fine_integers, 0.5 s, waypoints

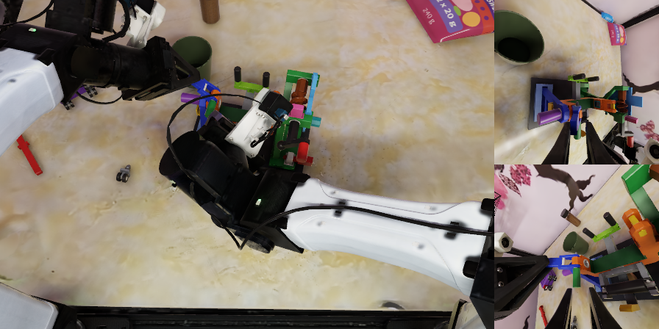R 314 62 162, 89 16 -42, -21 -68 -70, 22. L 383 114 182, 33 -66 -67, -12 -74 66, 19. Camera -2 12 712, 41 1 -91, 1 -100 -1
31409,6155,16230,-21267,7881,-12552,2189,38284,11396,18250,23549,117,4637,1872

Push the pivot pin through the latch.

31410,6179,16267,-21248,7822,-12512,2167,37200,12241,18953,23485,93,4569,1823
